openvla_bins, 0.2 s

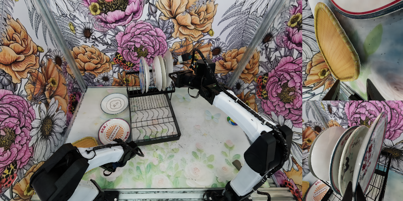R 102 -128 699, -68 -34 65, 74 -29 61, 5. L -259 315 710, -70 33 63, 67 62 42, 42. Camera 794, 0 -65 -76

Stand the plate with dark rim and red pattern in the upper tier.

127 139 140 127 138 120 0 122 131 134 128 128 128 115
